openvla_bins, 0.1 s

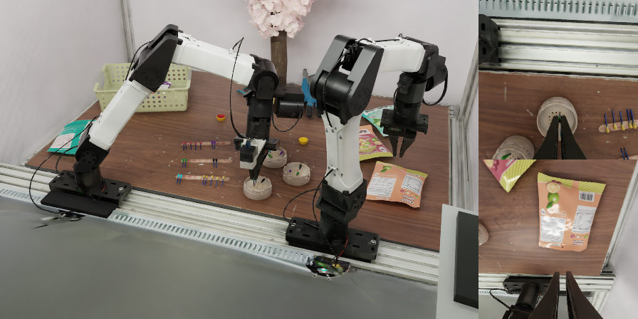R 373 -20 1261, 1 81 59, 95 17 -25, 11. L 37 36 1307, -8 96 25, -96 -14 22, 4. Camera 828, 0 -83 -56

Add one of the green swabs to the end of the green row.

128 128 128 128 128 128 31 125 121 126 130 119 123 4
